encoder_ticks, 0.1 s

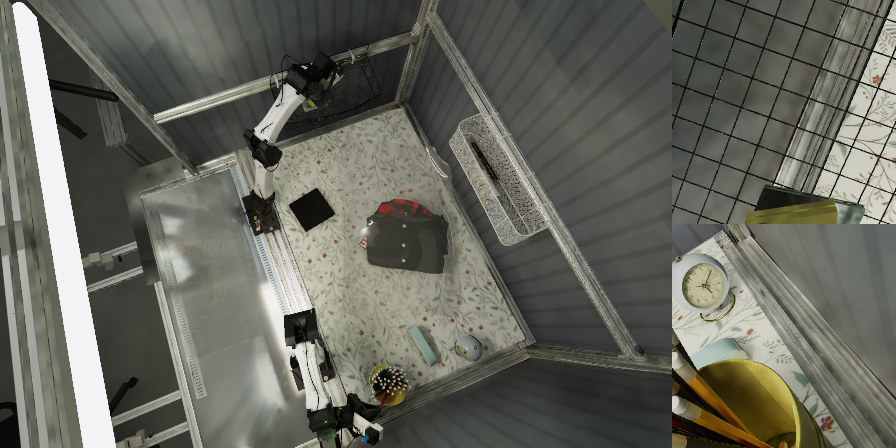R joints -99 61 45 -55 -64 -45, 125 -517 202, 87 -27 -42, -43 -83 -36, 5. L joints 27 108 134 -88 -12 13, 354 522 312, 31 39 -87, 33 -90 -28, 27. Camera 103 -252 1375, 11 27 -96, 93 -37 0
925,2738,2564,1419,1324,1533,5,2351,3282,3572,1049,1914,2193,27

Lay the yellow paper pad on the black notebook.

873,2739,2694,1250,1348,1517,0,2327,3128,3476,1067,1922,2181,0
